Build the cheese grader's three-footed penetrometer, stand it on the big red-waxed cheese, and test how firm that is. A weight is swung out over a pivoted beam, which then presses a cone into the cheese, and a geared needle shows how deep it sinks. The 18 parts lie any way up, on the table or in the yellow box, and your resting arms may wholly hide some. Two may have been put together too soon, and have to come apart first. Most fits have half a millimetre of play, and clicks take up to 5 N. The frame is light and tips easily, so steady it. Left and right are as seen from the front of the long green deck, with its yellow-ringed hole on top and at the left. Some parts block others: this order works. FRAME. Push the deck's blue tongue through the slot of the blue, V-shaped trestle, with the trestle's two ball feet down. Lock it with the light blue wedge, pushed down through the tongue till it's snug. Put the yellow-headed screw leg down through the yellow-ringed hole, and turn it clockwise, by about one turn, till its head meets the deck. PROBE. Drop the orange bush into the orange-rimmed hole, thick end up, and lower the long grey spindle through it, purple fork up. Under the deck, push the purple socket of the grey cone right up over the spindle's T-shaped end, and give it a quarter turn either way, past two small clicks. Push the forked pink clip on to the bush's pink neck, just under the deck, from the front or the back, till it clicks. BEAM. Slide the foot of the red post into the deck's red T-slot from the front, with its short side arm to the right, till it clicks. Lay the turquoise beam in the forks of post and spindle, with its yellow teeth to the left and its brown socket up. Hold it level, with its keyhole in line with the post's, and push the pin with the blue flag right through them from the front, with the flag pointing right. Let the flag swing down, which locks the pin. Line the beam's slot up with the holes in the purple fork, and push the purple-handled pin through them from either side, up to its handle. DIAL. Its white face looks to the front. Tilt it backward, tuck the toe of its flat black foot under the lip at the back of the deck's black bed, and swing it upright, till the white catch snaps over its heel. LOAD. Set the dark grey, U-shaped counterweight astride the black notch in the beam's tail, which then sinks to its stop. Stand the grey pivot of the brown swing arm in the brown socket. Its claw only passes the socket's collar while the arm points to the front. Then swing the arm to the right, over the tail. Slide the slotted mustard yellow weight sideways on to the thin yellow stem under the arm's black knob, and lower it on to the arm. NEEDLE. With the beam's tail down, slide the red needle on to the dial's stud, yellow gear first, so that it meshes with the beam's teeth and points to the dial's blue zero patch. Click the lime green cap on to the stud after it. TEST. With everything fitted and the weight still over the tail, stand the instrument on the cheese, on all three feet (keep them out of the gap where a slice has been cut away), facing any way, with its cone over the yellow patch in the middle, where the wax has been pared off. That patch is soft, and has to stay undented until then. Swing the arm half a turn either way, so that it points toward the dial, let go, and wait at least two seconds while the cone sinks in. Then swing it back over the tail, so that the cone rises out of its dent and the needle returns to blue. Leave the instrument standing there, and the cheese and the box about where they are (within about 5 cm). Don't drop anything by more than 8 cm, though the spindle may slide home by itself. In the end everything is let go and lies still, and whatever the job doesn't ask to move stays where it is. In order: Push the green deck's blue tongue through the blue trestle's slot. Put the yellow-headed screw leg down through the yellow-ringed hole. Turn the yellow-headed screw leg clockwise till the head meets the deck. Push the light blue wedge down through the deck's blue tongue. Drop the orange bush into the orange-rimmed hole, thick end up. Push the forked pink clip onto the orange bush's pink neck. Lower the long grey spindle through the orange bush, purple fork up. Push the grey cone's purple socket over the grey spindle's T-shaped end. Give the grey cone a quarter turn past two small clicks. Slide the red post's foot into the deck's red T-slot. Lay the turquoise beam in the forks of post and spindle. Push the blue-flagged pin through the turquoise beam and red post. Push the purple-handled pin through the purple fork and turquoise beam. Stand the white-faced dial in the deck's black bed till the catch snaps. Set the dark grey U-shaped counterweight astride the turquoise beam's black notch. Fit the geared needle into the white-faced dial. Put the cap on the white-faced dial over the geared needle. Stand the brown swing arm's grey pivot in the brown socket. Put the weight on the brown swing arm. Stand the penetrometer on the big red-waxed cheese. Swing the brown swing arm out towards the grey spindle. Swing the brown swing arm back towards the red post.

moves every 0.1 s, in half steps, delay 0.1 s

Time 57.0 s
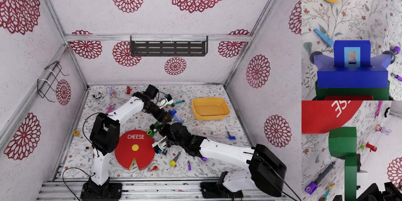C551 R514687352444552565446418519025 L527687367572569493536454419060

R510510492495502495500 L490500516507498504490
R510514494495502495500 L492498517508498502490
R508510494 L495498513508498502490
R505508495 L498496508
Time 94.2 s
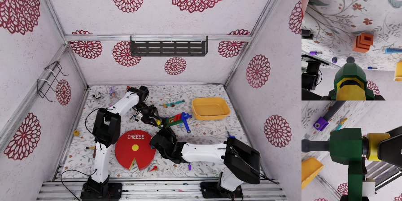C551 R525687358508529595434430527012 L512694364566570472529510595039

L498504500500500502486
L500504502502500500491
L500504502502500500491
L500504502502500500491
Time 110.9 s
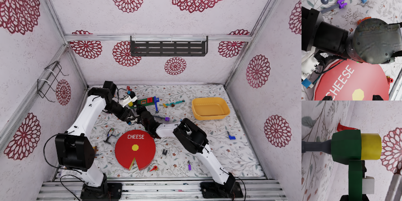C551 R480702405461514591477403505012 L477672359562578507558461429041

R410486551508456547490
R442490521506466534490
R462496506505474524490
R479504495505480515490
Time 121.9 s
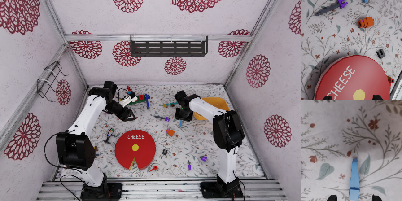C551 R553711381503598519598501479036 L477673360562578507558461429041

R503532507
R502536509
R502540511
R504542507
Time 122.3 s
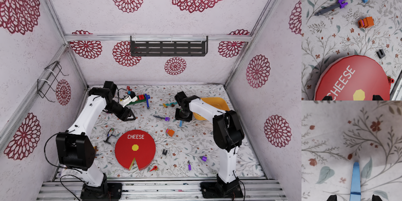C551 R552713382502598521598502479036 L477673360562578507558461429041

R505546505494502499500
R507548504492502498500
R507550504492502498500
R508546502492502498500
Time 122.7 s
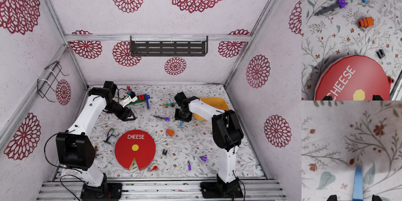C551 R552715383502598522598503479036 L477673360562578507558461429041

R506546501492502498500
R506546501494500499500
R506544501494500499500
R506540499492500498500
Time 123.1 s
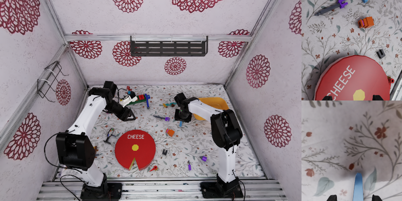C551 R552718384502598522598503479036 L477673360562578507558461429041

R506534499492502498500
R506532499492502498500
R506530499494502499500
R504530499494500499500
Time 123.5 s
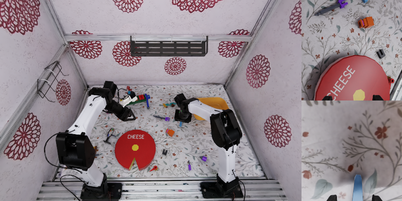C551 R553719384502598522598503479036 L477673360562578507558461429041

R504526499494500499500
R502516499
R500504500
hold
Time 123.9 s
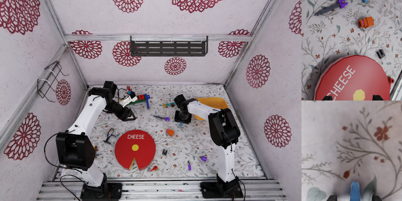C551 R553722384503598519598501478036 L477673360562578507558461429041

R498502500498500500463
R498502500498500500463
R498502500500500502485
R496502499500500502490
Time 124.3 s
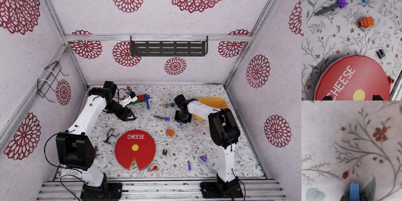C551 R554722384503598519598501478011 L477673360562578507558461429041

R496500499500500502490
R496502499500500502490
hold
R498478500 L512502509515508497495
R498454500 L525506518532518493495
R487446501504506511490 L536510529551528491500
R480446506509516525490 L548506534566534489500
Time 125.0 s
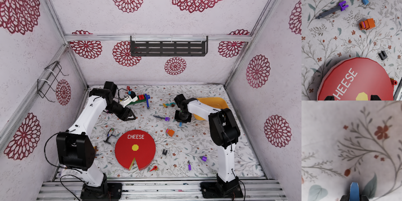C551 R553721384502598519598502478011 L478675361563577509556463426037

R468446505511524540490 L558494544583540486500
R459436509517532551490 L563486556596544483500
R445422516520538566490 L568484563605546483500
R431414523523542577490 L571484568608546484500
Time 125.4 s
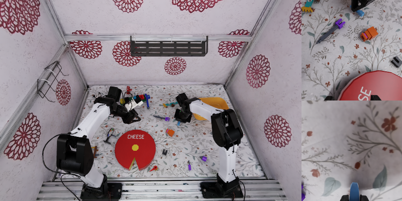C551 R549718383489597520593517468011 L485679365570569519539486409037

R419408529520542591490 L569478565610546485500
R411404531516540598490 L569472565612544485500
R404396535511532605490 L562470562606540486500
R399386536508526609490 L559478555597536488500
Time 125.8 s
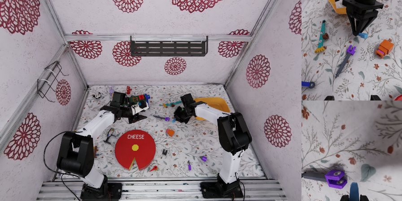C551 R540712385458586529571551451011 L495681372579553531519526405037

R395378535503516610490 L551484547584530491500
R396370531501506609490 L547484538578526491500
R403370529499496600490 L540480532570522492500
R413384523496488589490 L535482527563520492500
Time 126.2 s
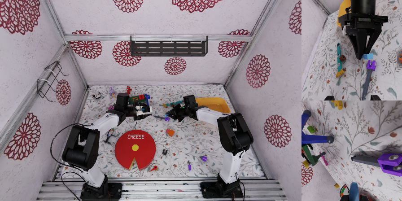C551 R527702389426558533533574442011 L502681378586538534508557418037

R427408514493482572490 L525484518546514494500
R439418508494478560490 L515486508531508497500
R455422506502482544490 L508490502521504499500
R470424505510488529490 L507494497513504499500
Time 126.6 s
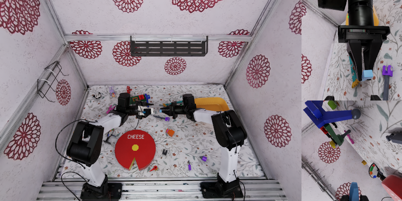C551 R517696391409534525511576435011 L505680381589529535504571429037

R481434502512492517490 L505498497511502498500
R487446501514494511490 L505500497508502500500
R489454502512496509490 L503502497506502499500
R489456502513496507490 L502500500
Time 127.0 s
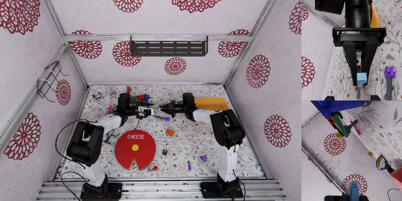C551 R516692391406527522507576435011 L505679381589528535504573432037

R491462502513498507490
R495468503509498504490
R498478500508500502490
R498482500 L500504500
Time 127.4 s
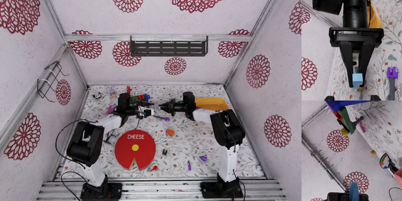C551 R515689392405524522505578438011 L506679381590527535504575434037

R500486498 L500504500
R500488498
R500494498
hold
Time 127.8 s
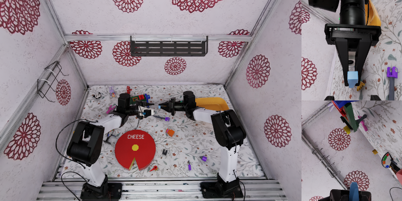C551 R515687392405523522505579439011 L506679381590527535504575434037

R500506500
R500508500
R500508500
R500508500
R500508500
R500506498
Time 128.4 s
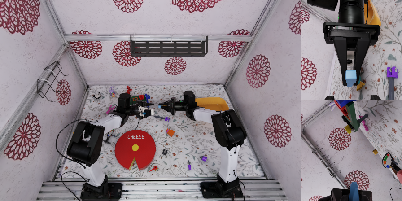C551 R515687392405523523505580440011 L506679381590527535504575434037

R500506498
R500506498
R500506498
R500506498
R500506498
R500506498 L515500508
R500504498 L525500514502502499500
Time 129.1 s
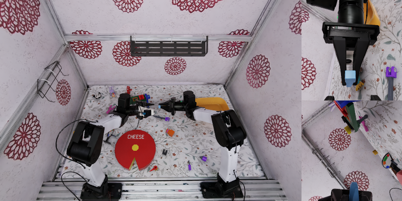C551 R515687392405523523505580440011 L506680381590527535503574433037

R500504498 L525498516
R500504498 L526490520
R500504498 L524482522509496498500
L522480521509496498500
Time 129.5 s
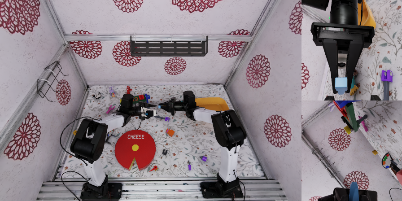C551 R515687392405523523505580440011 L509683381590529532501572431037

L517482523509494498500
L515484524507494497500
L515486526507494497500
L513484524509494498500
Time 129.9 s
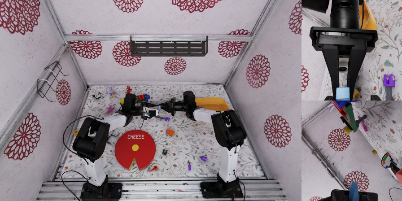C551 R515687392405523523505580440011 L513683382591528531501573431037

L513484522509494498500
L513482522509494498500
L511480523509494498500
L508480520507494497500
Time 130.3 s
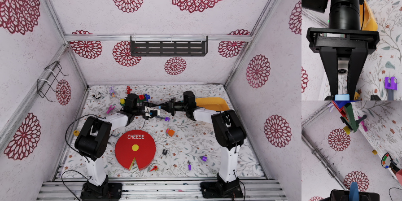C551 R515687392405523523505579440011 L515684383591528531501573431037

L502480519507494497500
L500480516507494497500
L500480516509494498500
L502480517509494498500
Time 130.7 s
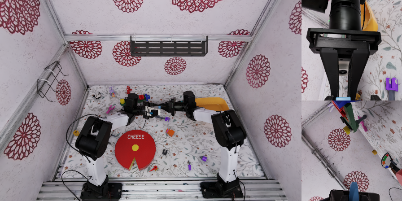C551 R515687392405523523505579440011 L515684383590528532501573431037

L501482515507496497500
L502488511
L501494504
hold
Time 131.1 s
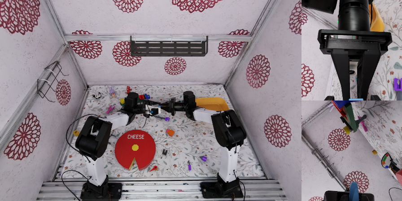C551 R515687392405523523505579440011 L515681385590526535503575434037

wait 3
L500504498
hold
L500504498500500502469
L499504498500500500469
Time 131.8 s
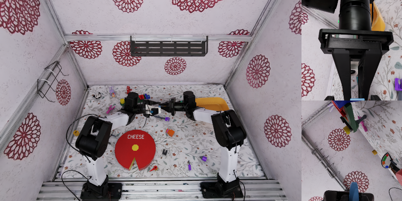C551 R515687392405523523505580440011 L515681385590526535504575434029

L498502500500500500485
L498496501502500500493
L498496501502500500493
L498496501502500500493
L498496501
L498496501
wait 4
R499502498498498501516
R499502498498498501516
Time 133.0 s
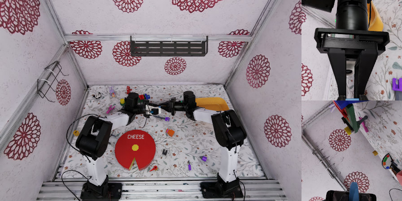C551 R515687392406523523505580440012 L515682385590527534503574433014

R499502498498498500513
hold
R503500507
R502496509
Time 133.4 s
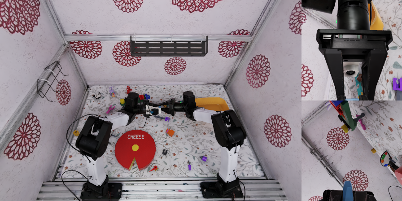C551 R515688391405524521506578438026 L515682385590527534503575434014

R502496509
R502496509
R502496509
R502496509
R500496508
R501496506
R501500504
hold
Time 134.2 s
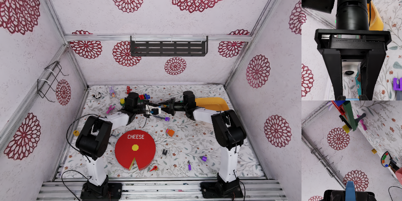C551 R515687391405523522506579439026 L515682385590527534503575434014

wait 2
R507498497 L500500500
R515496495
R527494492
R538492488
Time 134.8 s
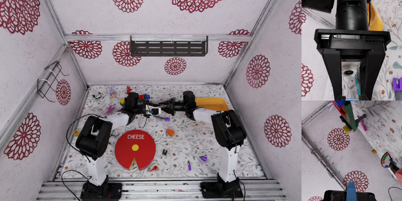C551 R515687392405524522506580440026 L515682385590527534503575433014

R547488484500500502500
R548482478
R533476483515494497500 L495500511487488501490
R521474490528490492500 L490498524475474500490
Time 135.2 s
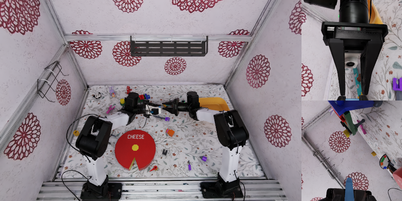C551 R521688392406524524505580440026 L515682385590527534503574433014

R513478499542486487500 L485496540463456500490
R511478507551484483500 L479494548455446498490
R514474518567480478500 L475494554448434494490
R517482523574478474500 L471498561444426493490
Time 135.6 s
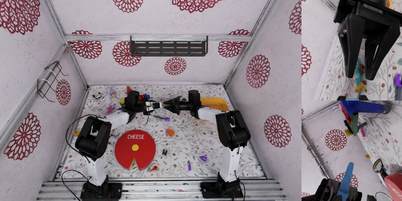C551 R523686394406525524513589457026 L513681391582533546517563424014

R519492525581474471500 L467502564441416488490
R518506527581472468500 L462504567443410487490
R518518527582470466500 L458512568446404483490
R519520525582468464500 L455522570449402482490
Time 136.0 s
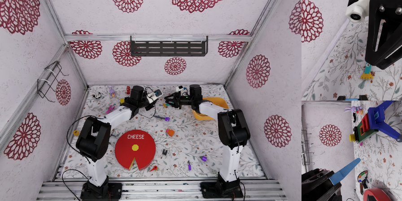C551 R525682400407527526528596500026 L510676400564542565550541424014

R519518525584466464500 L452536573454398479490
R519514525586464465500 L448552572455396479490
R519514525584464464500 L447554568464396477490
R519516523584462464500 L446548565472396477490
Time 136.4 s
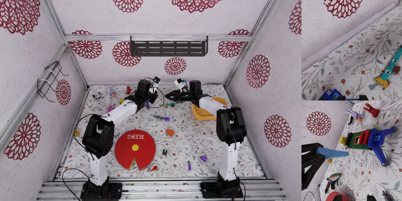C551 R526682406409531525540579546026 L506674411536549579584520449014

R519518523580462465500 L446542557482402479490
R522520521578464467500 L449538552490410483490
R520522519569466469500 L452540540495420487490
R519522515562468471500 L455540535498428489490
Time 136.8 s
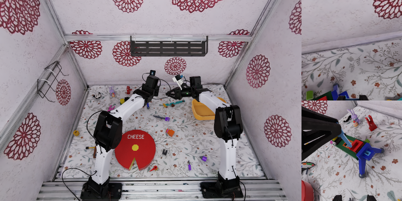C551 R528681412410535525539544581026 L502673421506551586599505490014

R518520512553472475500 L461542528500438492490
R517520508544474477500 L463540526501446494490
R515520506537478480500 L472554514500462500490
R515520506531480482500 L480568506497476505490
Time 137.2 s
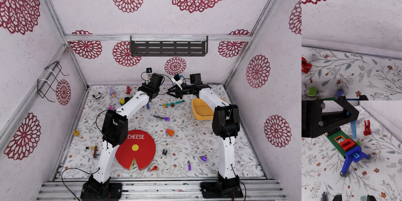C551 R530681416411538524530511595026 L498673427487549586598496517014

R513520499517486488500 L486580499494486509490
R512520494504492493500 L492590498494490509490
R511520490495496497500 L496582499494494509490
R508518492492498500500 L500566500496496509490
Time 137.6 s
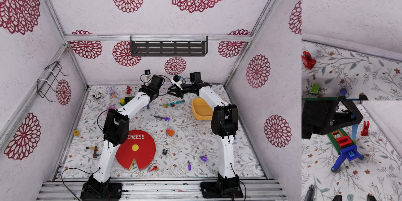C551 R530681417412540524524495597026 L496678427481549585597496524014

R508516494490500500500 L500550502496496507490
R508516494490500500500 L500544502496496507490
R506514493489500502500 L500546502496496509490
R503510495493500503500 L500544500496496509490
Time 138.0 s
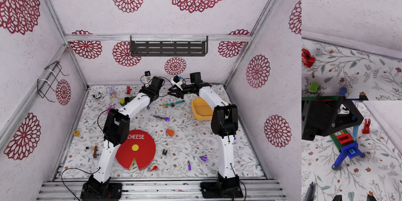C551 R531683417412541523524497597026 L496680427481549585597495524014

R501502496 L498542500496498509490
R497500495 L499530498496498507490
R497500495 L496512499
R497502495
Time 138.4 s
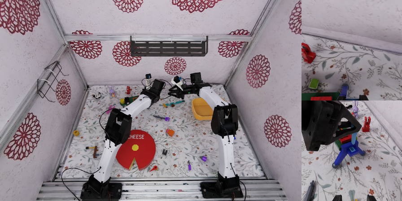C551 R532683417412542523524498597026 L496686427478550584597499526014

R499502496 L500494502
L500494502
L500496500
R500496502 L502496500
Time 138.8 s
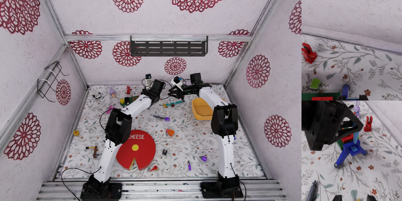C551 R532684416411541521523500597026 L496686427477550584596500526014

R500494502 L502496500
R500496502 L502496500
R500496500 L502496500
L500496500
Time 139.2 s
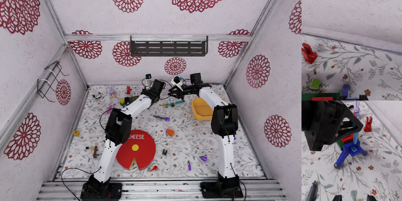C551 R531684416411541522523499597026 L496686427477550584596500526014

L502496500
L500496500
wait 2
R500496500
R500496500
R500496500
R500496500 L504502501498500500490
R500496500 L506508499496498499490
R500496500 L504508499
R500496500 L503518497494498501490
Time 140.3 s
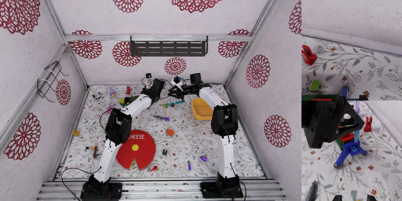C551 R531684416411541522523499597026 L496684427478549584597499526014

R500496500 L499526496493498503490
R500496500 L499526496493498503490
R500496500 L499522498
R500496500 L499518498
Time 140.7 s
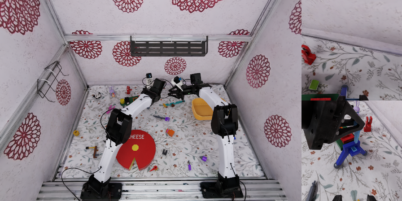C551 R531684416411541522523499597026 L497685427477550584597500526014

L499514498
L499508498
hold
hold
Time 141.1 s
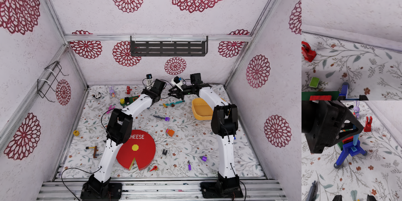C551 R531684416411541522523499597026 L496687427477552582596501527014

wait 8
L500504500
L500508498
L500512498
L500516498
L500522498
L501526496
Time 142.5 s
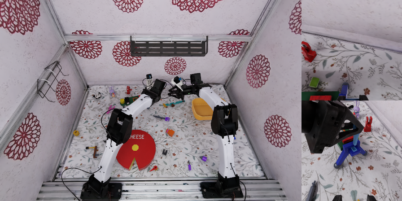C551 R531684416411541522523499597026 L496686427477551583596501527014

L501528496
L500526498
L499526498
L499528498
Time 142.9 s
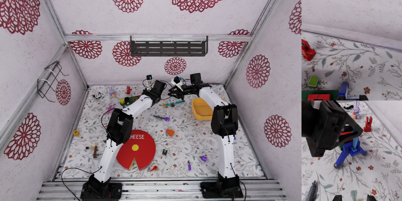C551 R531684416411541522523499597026 L497688427477551583596501527014

L499530498
L499528498
L499522498
L499520498
